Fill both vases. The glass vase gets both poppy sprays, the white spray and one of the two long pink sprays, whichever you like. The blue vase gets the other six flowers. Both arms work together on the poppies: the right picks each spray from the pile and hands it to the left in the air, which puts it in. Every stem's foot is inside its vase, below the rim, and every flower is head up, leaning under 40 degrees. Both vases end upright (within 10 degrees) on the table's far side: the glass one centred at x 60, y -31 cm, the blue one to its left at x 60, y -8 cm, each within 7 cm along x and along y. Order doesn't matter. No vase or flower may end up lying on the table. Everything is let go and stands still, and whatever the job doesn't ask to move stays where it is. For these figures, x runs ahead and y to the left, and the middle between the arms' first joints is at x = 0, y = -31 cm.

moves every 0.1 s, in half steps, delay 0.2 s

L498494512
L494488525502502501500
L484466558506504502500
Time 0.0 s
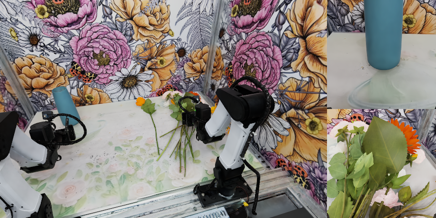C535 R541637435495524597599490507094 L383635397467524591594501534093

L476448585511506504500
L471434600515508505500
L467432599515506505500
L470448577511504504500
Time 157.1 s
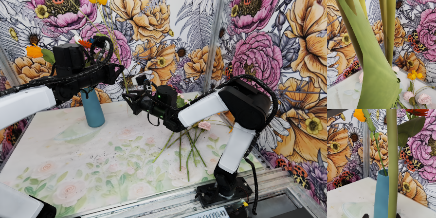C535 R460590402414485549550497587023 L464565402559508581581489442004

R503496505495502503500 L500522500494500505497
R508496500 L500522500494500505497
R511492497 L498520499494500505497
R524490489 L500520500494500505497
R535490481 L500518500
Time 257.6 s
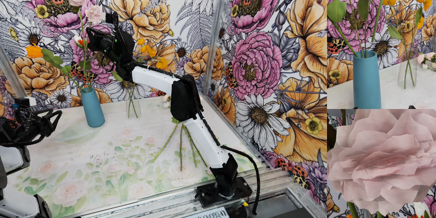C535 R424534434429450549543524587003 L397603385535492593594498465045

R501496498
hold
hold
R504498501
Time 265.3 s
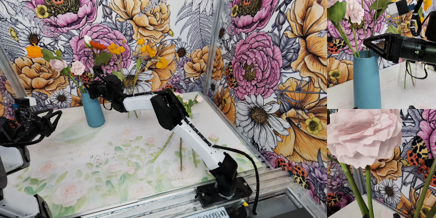C535 R405599442416487552550513585023 L397603385535492593594498465045

R572448470496504505500
R572468483492508500500
R576488490487510496500
R586506493481512488500
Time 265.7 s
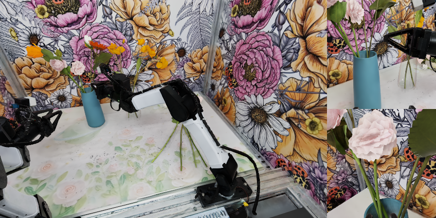C535 R416595434416490553551514585018 L397603385535492593594498465045

R565494499483510493500
R565496499484510491500
R570506496481510488500
R584526492476512482500
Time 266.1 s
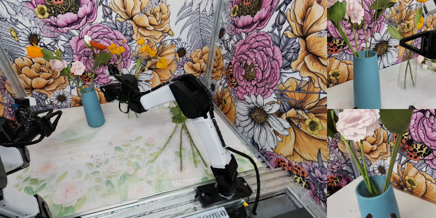C535 R426599433418500557556517581018 L397603385535492593594498465045

R572516497481510488500
R573514495481510488500
R576518492479510485500
R587526489474512482500
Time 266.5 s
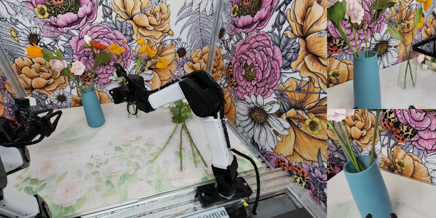C535 R437605432421512560561520576018 L397603385535492593594498465045

R571514493479510485500
R571514493479510485500
R576524490478510483500
R588536485473512479500
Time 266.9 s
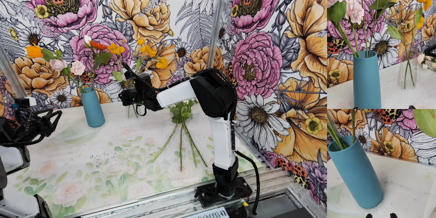C535 R448609431426525562567522571018 L397603385535492593594498465045

R571526488478510485500
R571524486478510485500
R576528484476510482500
R589536481473512479500
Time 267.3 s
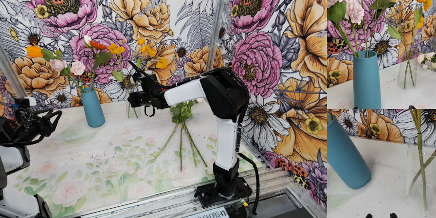C535 R459615430432538563572523565018 L397603385535492593594498465045

R572524484478510485500
R572524483478508485500
R575530479474508482500
R589536477471510479500
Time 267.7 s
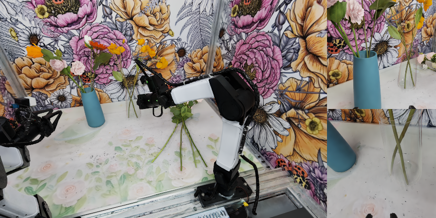C535 R470619429439550562578523558018 L397603385535492593594498465045

R567524479476508484500
R568526475476506484500
R573532472474506482500
R588536473470508480500
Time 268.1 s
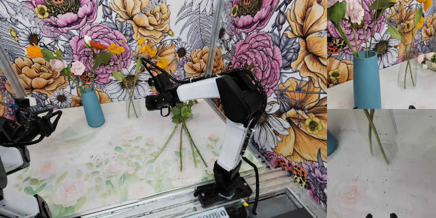C535 R481624428449561560584521551018 L397603385535492593594498465045

R568526475476506484500
R567526473476504484500
R570530469474504482500
R584532471471506479500
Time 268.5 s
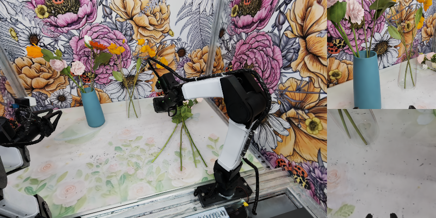C535 R493630427458572555588518543018 L397603385535492593594498465045

R592532472469508478500
R593532470467508477500
R589530469469508478500
R586528472469506478500
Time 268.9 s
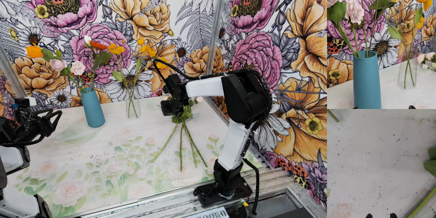C535 R505636425470582548593514535018 L397603385535492593594498465045

R583528475469506478500
R578528478470506480500
R556520482476504484500
R547516483479502487500
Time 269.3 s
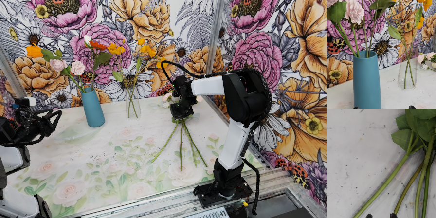C535 R519641423481591538596508528018 L397603385535492593594498465045

R541512488483502488500
R542510492485504489500
R538508491486504490500
R531504493488502492500
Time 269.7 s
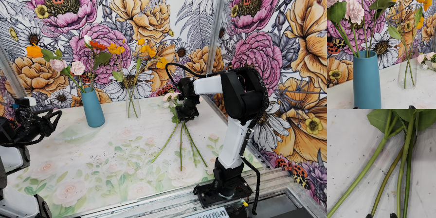C535 R527645421488595530597505524018 L397603385535492593594498465045

R527502494490502493500
R519498493492500493500
R518500495491502495500
R518500497491502495500
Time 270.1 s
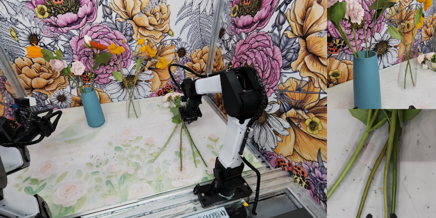C535 R531647421491596527598503522018 L397603385535492593594498465045

R521502498491504495500
R520500498491504495500
R514496496493502496500
R509494497494500498500
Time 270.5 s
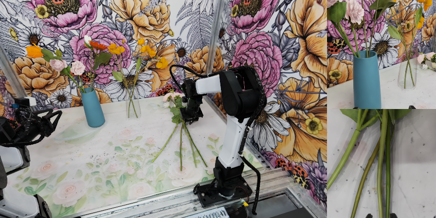C535 R533649421493596526598502520018 L397603385535492593594498465045

R508494496494500498500
R508494496494500498500
R506494495494500498500
R506494495494500498500
R504494495
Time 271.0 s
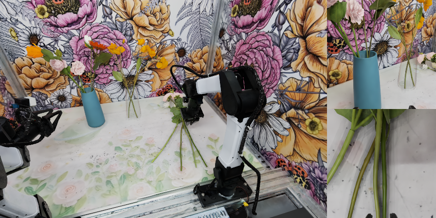C535 R534649421494597525598501519018 L397603385535492593594498465045

R504498493
R502500494
R501502496
hold
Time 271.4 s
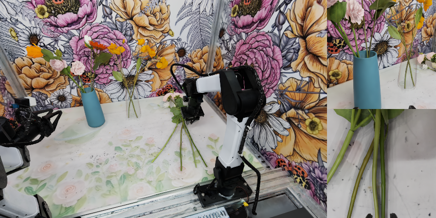C535 R534648421494597524598501519018 L397603385535492593594498465045

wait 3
R499498489500502500500
R501500475498506499500
R504500445496510501500
R507500416492514500500
R507498423494514498500
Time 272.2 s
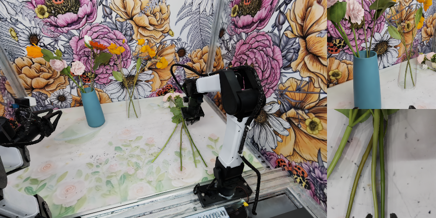C535 R535648420495597523598501518018 L397603385535492593594498465045

R504496420494514498500
R506500414492516498500
R510502399490516497500
R510502419492514498500
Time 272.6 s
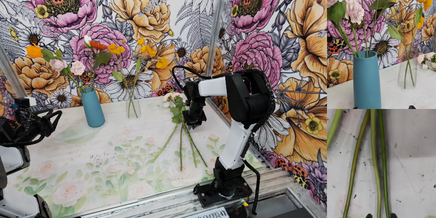C535 R536648410496598520599501513018 L397603385535492593594498465045

R510502419492514498500
R509506417492514498500
R509506409491512495500
R510504419493512496500
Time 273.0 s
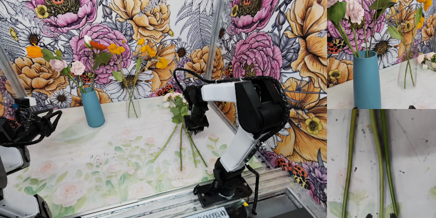C535 R536647399497598518600502507018 L397603385535492593594498465045

R512504435493512496500
R512508441493510496500
R511510445495508496500
R511510451495506496500
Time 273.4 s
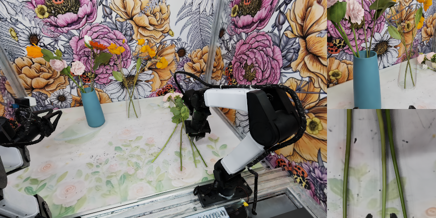C535 R536646389497599516600502504018 L397603385535492593594498465045

R511508457497506497500
R512508462497506495500
R510508468497504495500
R509508469
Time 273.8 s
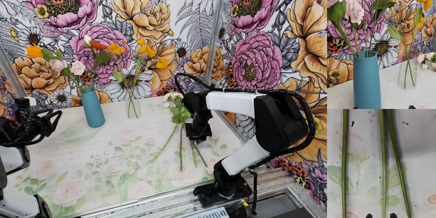C535 R536646384498599515600502502018 L397603385535492593594498465045

R508510469497500497500
R508510469
R509510471
R509508478
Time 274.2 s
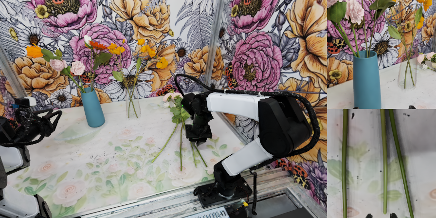C535 R536646381498599515600502502018 L397603385535492593594498465045

R508510481
R508510481
R507510483
R507510483
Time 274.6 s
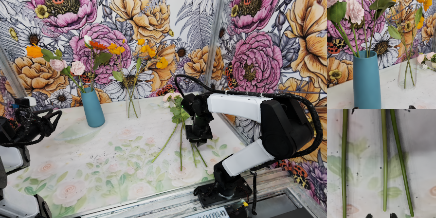C535 R536646380498599515600502502018 L397603385535492593594498465045

R509508486
R507504492
R503502497
hold
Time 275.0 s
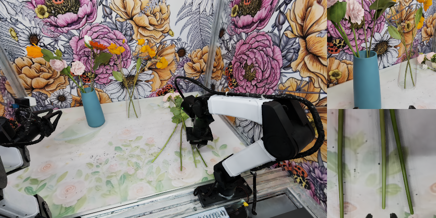C535 R537647378498599513600501502018 L397603385535492593594498465045

hold
hold
hold
R498506508504496501508
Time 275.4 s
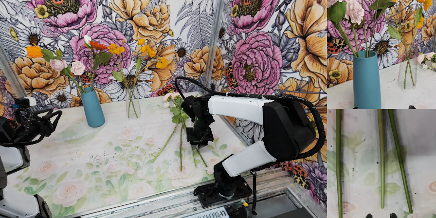C535 R537647378499599514600501502018 L397603385535492593594498465045

R493514517506494502508
R492528525507492504505
R490538532507492504500
R490548532505494504500
R491548531505494504500
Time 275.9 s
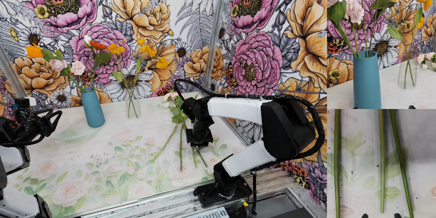C535 R537650379499599514600501503025 L397603385535492593594498465045

R492534527507496504500
R490528524507498504500
R492524520505498504500
R495526517
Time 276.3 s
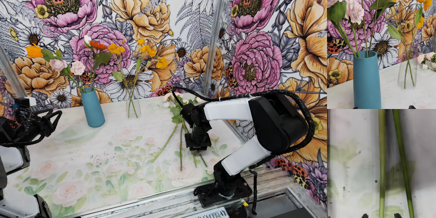C535 R537657380499599514600500505025 L397603385535492593594498465045

R498524514
R498520512
R498518512501500503500
R499514510
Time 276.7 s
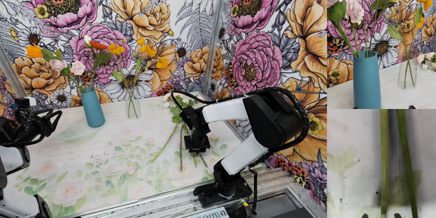C535 R537661381499599515600500506025 L397603385535492593594498465045

R500514508
R501514504498498499500
R501510503
R501506504
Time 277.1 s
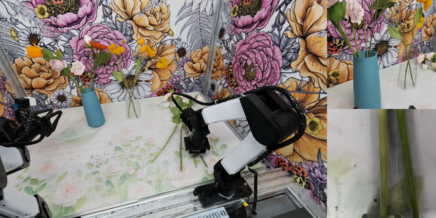C535 R537663381499599515600500505025 L397603385535492593594498465045

R498502506
R498502506
R498502506
R498502506
R498502506
R498502506
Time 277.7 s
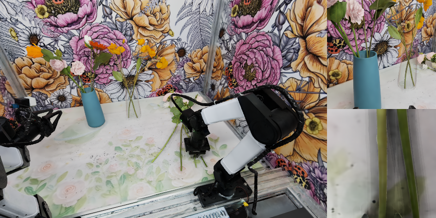C535 R537664381500599513600499506025 L397603385535492593594498465045

R499502504
hold
hold
hold
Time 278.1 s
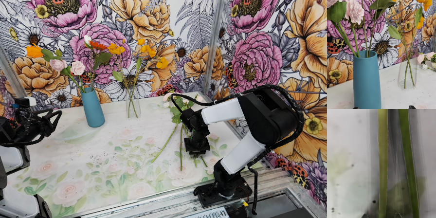C535 R537664381499599513600500507025 L397603385535492593594498465045

hold
hold
hold
R501502504
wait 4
R501502504500502500475
R501502504500502500475
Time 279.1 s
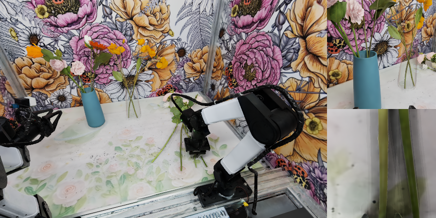C535 R537664381499599513600500507025 L397603385535492593594498465045

R502502501500502500490
hold
hold
hold
